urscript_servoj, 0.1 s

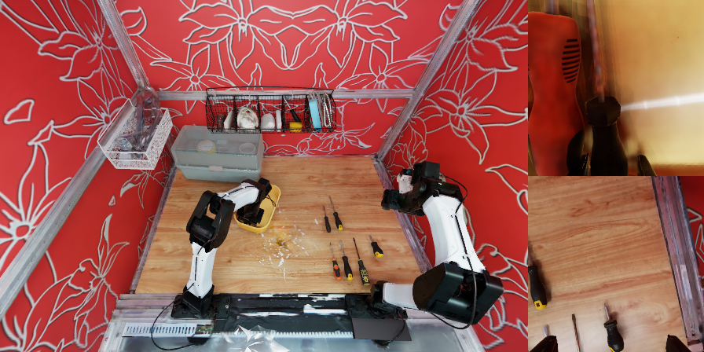R joints -16 77 75 -63 -2 -3, 292 -394 215, 41 -11 -91, -24 -97 1, 70. L joints -29 119 82 -58 -10 -13, 329 157 22, 0 19 -98, -29 -94 -19, 32. Camera -124 78 890, 64 1 -77, 0 -100 -1
servoj([-0.2779, 1.3372, 1.3018, -1.1059, -0.0334, -0.0526]) # right
rq_move(63) # right
servoj([-0.4978, 2.0720, 1.4359, -1.0142, -0.1693, -0.2224]) # left
rq_move(167) # left

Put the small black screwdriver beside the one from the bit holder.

servoj([-0.4979, 2.0808, 1.4411, -1.0157, -0.1618, -0.2241]) # left
rq_move(166) # left
